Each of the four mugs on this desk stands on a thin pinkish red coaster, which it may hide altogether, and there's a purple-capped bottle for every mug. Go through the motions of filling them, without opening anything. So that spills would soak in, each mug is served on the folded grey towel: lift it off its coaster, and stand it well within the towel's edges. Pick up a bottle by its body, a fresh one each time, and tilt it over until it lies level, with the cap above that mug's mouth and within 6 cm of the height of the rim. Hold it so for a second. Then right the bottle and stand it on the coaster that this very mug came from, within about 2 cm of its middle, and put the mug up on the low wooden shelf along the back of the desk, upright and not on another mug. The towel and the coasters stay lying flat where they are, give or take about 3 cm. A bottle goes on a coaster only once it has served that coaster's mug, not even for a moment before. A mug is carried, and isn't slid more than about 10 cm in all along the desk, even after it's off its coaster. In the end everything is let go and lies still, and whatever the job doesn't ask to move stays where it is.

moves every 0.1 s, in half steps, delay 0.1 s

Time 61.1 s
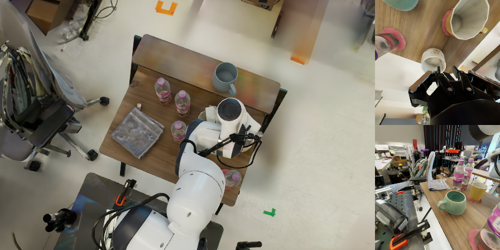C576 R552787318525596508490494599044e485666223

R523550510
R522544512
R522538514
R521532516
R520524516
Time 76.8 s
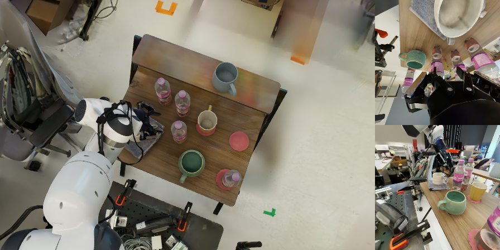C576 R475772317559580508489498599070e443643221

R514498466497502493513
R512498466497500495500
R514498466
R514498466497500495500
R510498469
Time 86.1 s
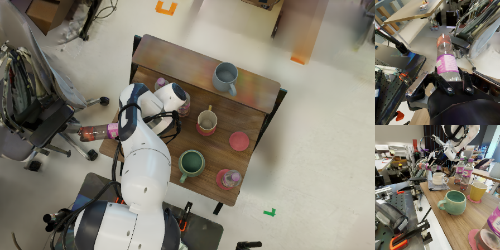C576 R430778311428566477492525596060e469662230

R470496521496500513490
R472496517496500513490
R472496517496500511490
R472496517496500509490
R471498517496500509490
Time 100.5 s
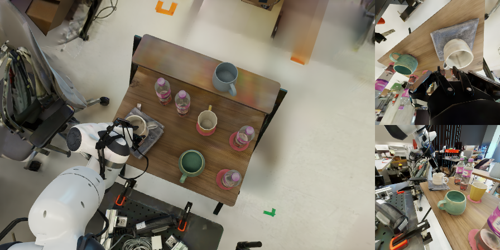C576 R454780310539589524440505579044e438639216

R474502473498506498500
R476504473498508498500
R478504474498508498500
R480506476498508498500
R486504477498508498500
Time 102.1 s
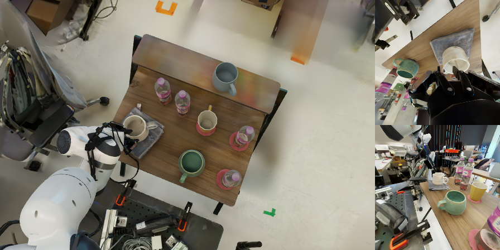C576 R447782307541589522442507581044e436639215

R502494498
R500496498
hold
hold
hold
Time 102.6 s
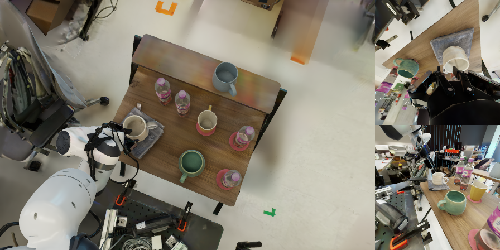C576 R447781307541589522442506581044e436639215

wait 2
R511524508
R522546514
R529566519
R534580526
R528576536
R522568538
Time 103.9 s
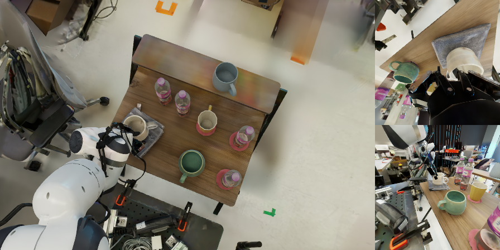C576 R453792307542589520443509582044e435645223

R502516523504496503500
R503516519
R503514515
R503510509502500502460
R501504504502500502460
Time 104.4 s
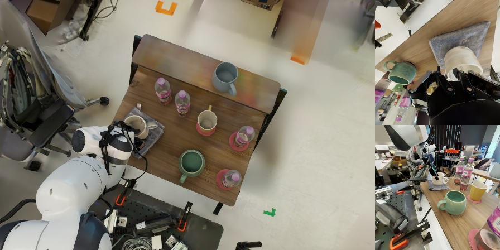C576 R453793310541589522442507581044e436647225

R500498500500500500460
R498494498500500500470
R498494498500500500480
R499494496500500500489
R499494496500500500491
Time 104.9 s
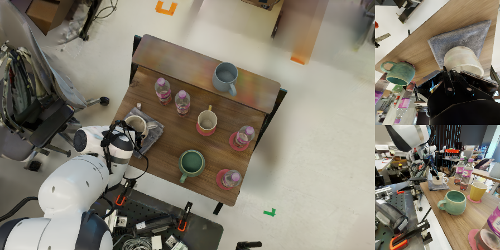C576 R454795311540589522442506581009e436647225

R499494496500500500491
R499494496500500500492
R499494496
R499494496
R499494496
R499494496
R499482496
R499470496
R501436496
R502404498
R514366501
R526340501
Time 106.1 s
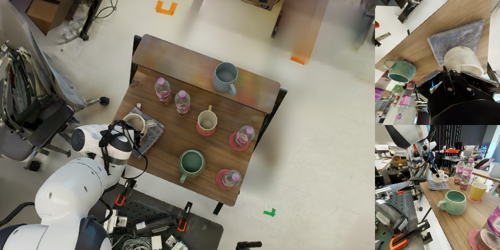C576 R453788312539589523442505581009e437644221

R542330503
R554330504
R567340512
R574352519
R583368535
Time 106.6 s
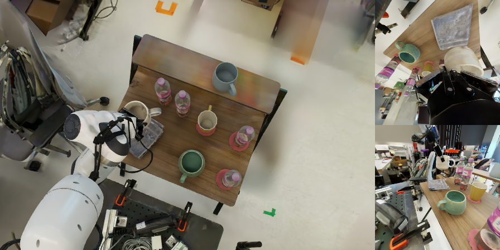C576 R461759315540588524442504582009e440634206

R590378553
R584404564
R577426571
R568444571
R550466562494500501492
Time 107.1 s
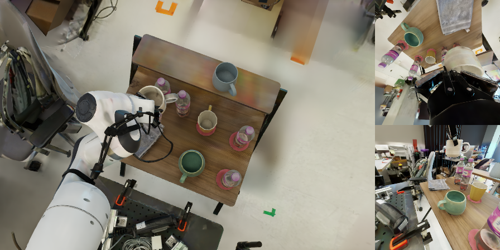C576 R477738322541588524442504582009e443631200

R550478570494500501492
R553486579494500501492
R561488588
R553492579
R556500585
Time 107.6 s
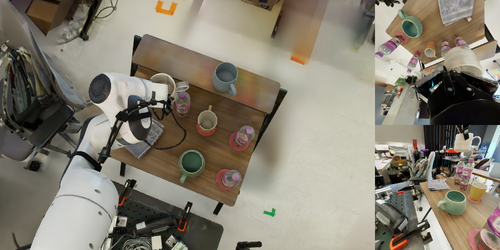C576 R486733330541588523443505582009e445633204

R555506589
R560510598
R548512586
R547522590
R546532594496496501492
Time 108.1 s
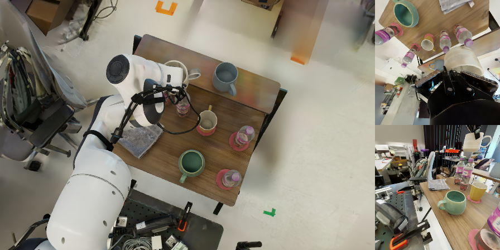C576 R497732342542588523444505582009e449640215

R547538602495496503492
R537534586495496503492
R535546588
R533554589
R534564593
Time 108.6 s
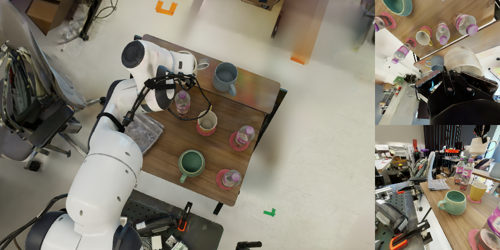C576 R505737353542588522443506582009e452649226

R526554580
R523566577
R519576575
R517580572
R513584563499496504492
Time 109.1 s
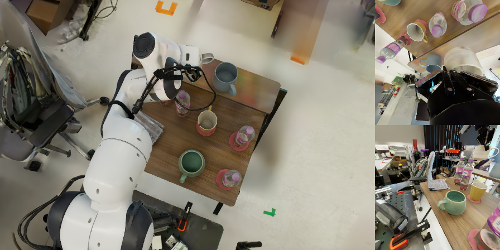C576 R509746363542588522443507582009e455662235

R511582553499496504492
R506574544499496504492
R503558539499496504492
R500548533501496504492
R499540528501496504492
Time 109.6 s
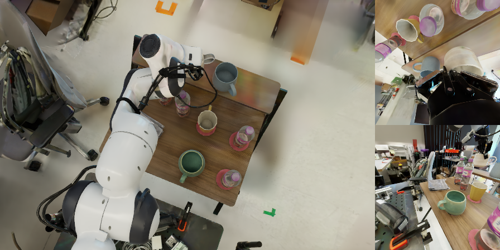C576 R512758368542588521443508582009e457673241

R498538524501496504492
R498536522501496504492
R498536522501496504492
R496530522501496504492
R496530522501496504492
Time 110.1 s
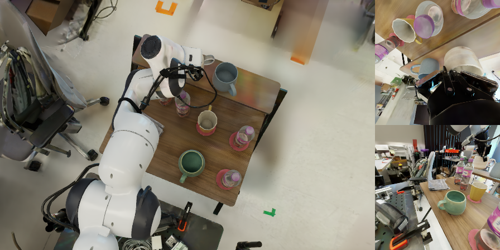C576 R512762369542588520443508582009e457676242

R496532520503496505492
R496528520503496505492
R497526518503496505492
R497522518
R497518518
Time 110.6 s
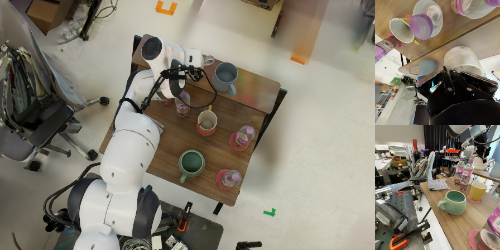C576 R512764370542588521443508582009e457678243

R497518516
R497516516
R497516516
R498512512
R499506508
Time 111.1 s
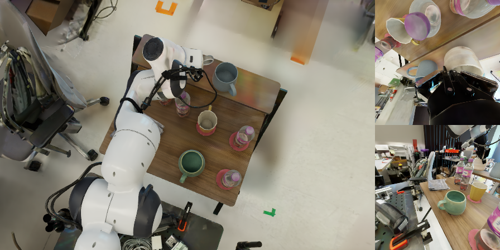C576 R511766371541589522442506581009e457679243

R499502504
hold
R500496500
R498496498
R499498496
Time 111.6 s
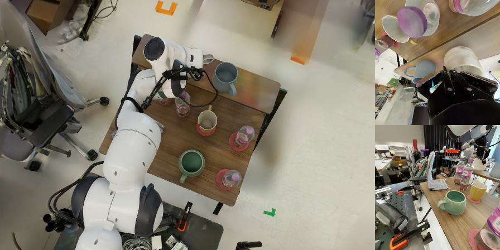C576 R512766372540589523441506581009e458681244

R499500496
R499500496
R499500496
R499500496
R499500496
R499500496
R499508496
R499516496
R499516496498502500535
R499514496498502500535
R501508496498502500534
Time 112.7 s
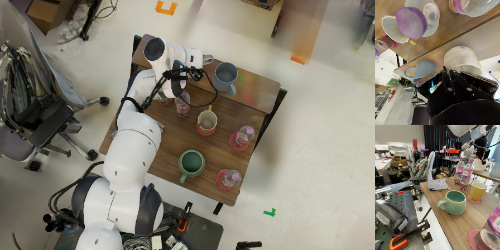C576 R511767372540589523441506581015e458681244

R499506496498502500524
R496494491498502500515
R490478488498502500505
R481460482
R470446474
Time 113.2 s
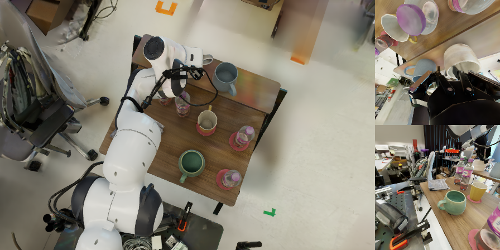C576 R511764373540588524441505581044e458680244

R471452460493500503500
R473462448491498504500
R490482421490492508500
R506500397489488514500
R509510406491488515500
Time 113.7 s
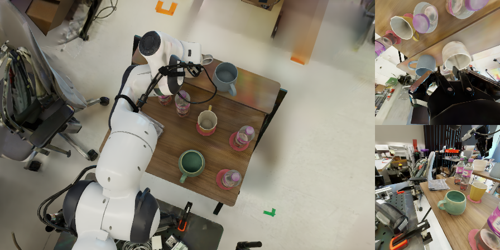C576 R509755372539588525440504580044e457673241

R518520400493486515500
R519526396495484515500
R518534389495484517500
R508530408496488513500
R511532406496488511500
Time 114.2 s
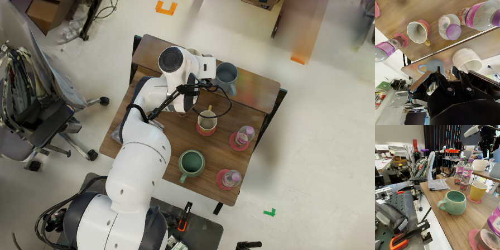C576 R516756357529593525433501574044e463661233

R509536406498488512500
R512542399498488514500
R510536412498490512500
R512540411498492510500
R510544410500492510500
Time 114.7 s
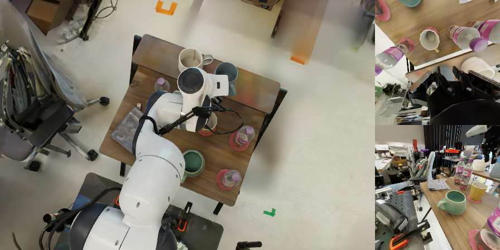C576 R521761344521595525428497569044e468656226

R511550404500490510500
R506542420499492508500
R509546418499492508500
R504548419501494508500
R502550421500494510500
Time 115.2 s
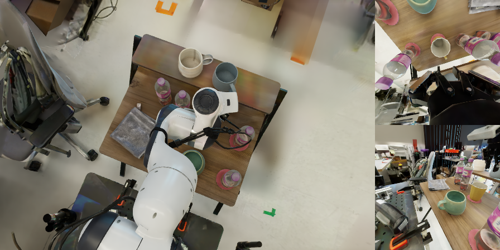C576 R525769333514596526425493566044e473653221

R501544429501496508500
R499538437499496506500
R495532446
R492528454
R491526458
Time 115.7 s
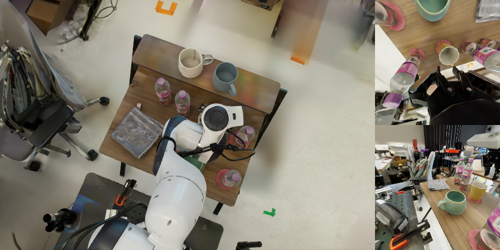C576 R528776324510596526423490563044e477653217

R493522462
R492520464502500502500
R494518464
R494518464
R496518465
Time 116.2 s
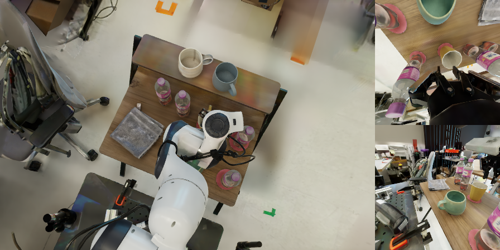C576 R528779320509596527423490563044e479653216

R493516470
R492512476
R489508480
R491506482
R491506482
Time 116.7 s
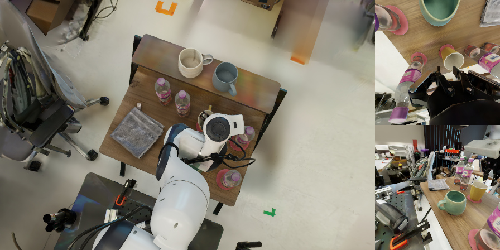C576 R528780318509596527423489563044e479653216

R491506480
R493504482
R497502485
R497498491
R498496498
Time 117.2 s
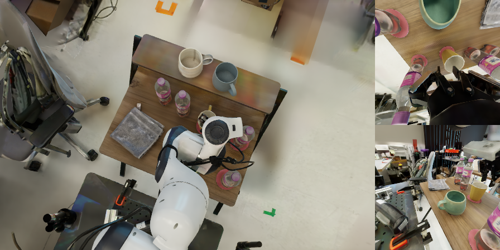C576 R527781316508596527423489563044e479652215

R500498500
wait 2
R502502502
R502502502
R502502502
R502502502
R502502502
R502502502
R502502502
R502502502
R502502502
R502502502
R502502502
R502502502
R502502502
R502526511
R505552517
R508572524
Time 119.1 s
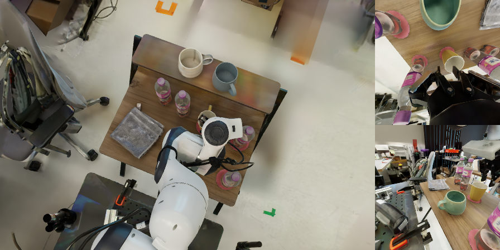C576 R527782316508596527423489563044e479653215

R511582530
R513574531
R513558529
R514534523
R513516519
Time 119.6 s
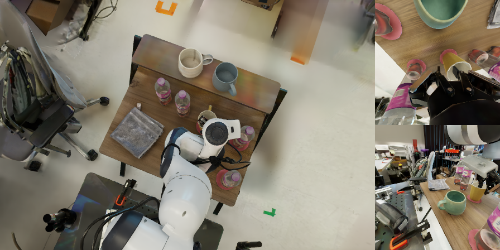C576 R527794318506596527424488563044e482660220

R512504514
R510500510
R509500508
R507502505
R505504505
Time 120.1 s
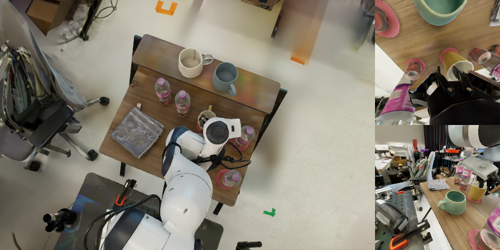C576 R528795319507596527424488563044e483662221

R503504505
R502504502498500498460
R502502500500500500460
R502500500500502500460
R502500500500502500469
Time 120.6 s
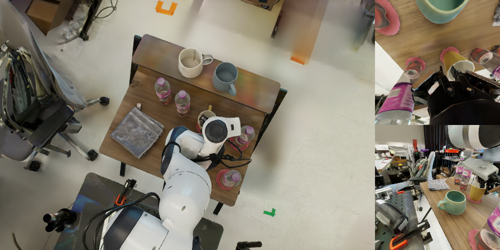C576 R528795320508596527422490562026e482662222

R500498498500502500479
R500498498500502502489
R500498498500502502493
R500498498500502502493
R500498498500502502494
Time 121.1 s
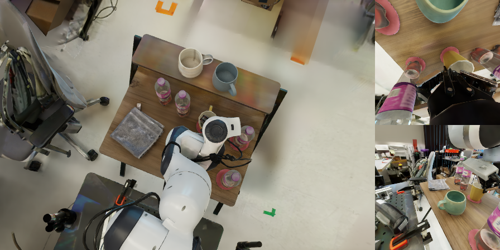C576 R528795320509596527423490562007e482662222

hold
hold
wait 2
R498488498
R498476498
R495456493
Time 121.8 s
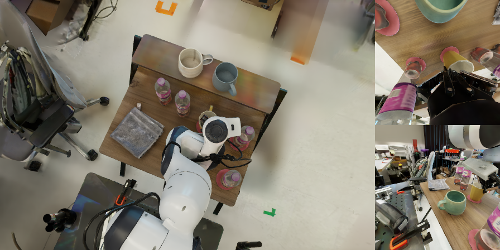C576 R528795320509596527423489563007e482662222

R490436490
R465412469500494500494
R439396446500492500494
R415402430498490500493
R400414421498488502494
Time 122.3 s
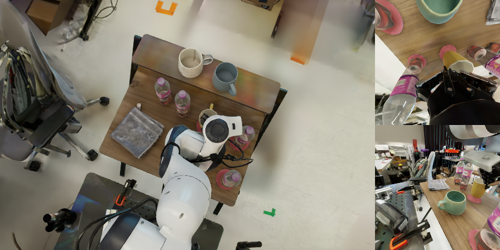C576 R528788320509596528423489563007e481658219

R394424420498488500494
R416444434498490500493
R415452442500490500494
R411456452500490500494
R402458456502488498494
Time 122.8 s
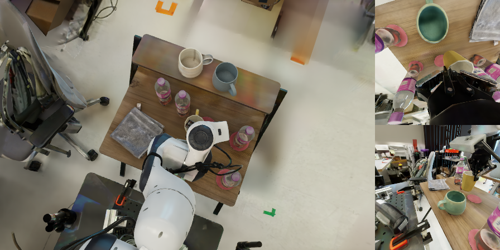C576 R514778311507596526420490559007e474645211

R421462465504490499494
R416464471504488499494
R411466478505486497494
R400468482505482497494
R417470485505486497494
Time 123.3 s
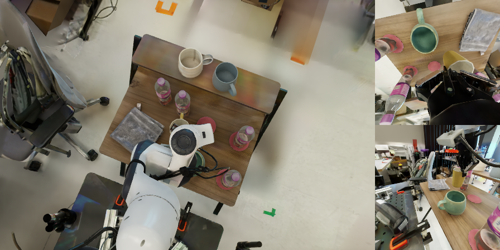C576 R499775307504597526416489553007e467640207

R416474493505482497494
R415478499505480497494
R404482503505478497494
R422482502505480497494
R421488508505478497494
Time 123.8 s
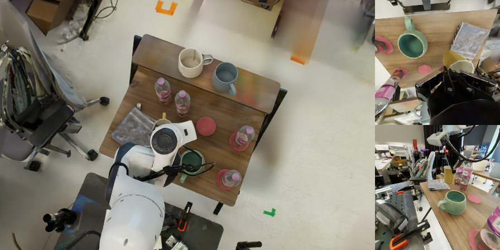C576 R483775308500597526411489545007e463638207

R421492512505476495494
R413496519505472495494
R430496514505476495494
R431506522507474497494
R432516526507472497494
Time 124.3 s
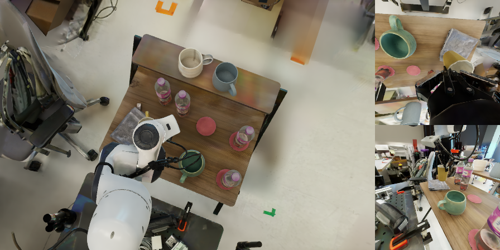C576 R469775311498597525407489534007e460638209

R436522529507472497494
R439530534504476499494
R449530536506478499494
R461528538506482499494
R474522534507484497494
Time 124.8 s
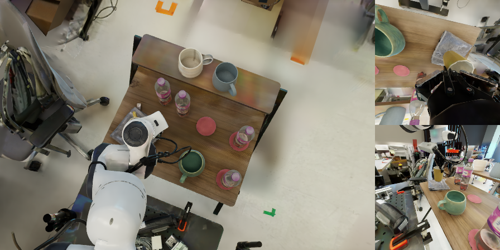C576 R458780313494597525403488523007e460641213

R485520528507488497494
R492518523505490495494
R495516517505492495494
R497514516505494497494
R495512515507494497494
